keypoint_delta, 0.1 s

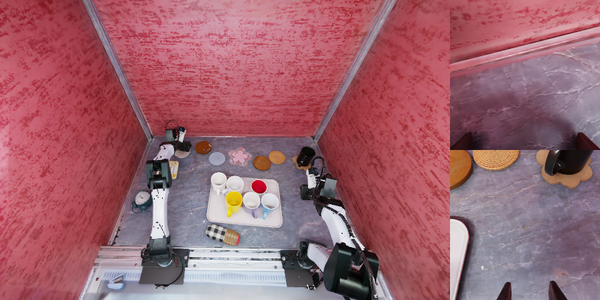R 399 817 438, 1 72 70, 100 0 -2, 32. L -281 915 823, 20 69 70, 96 1 -28, 89. Camera 928, 0 76 64, 100 0 0

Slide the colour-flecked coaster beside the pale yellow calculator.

R500500500504500500495500500 L504507494500503493510507494
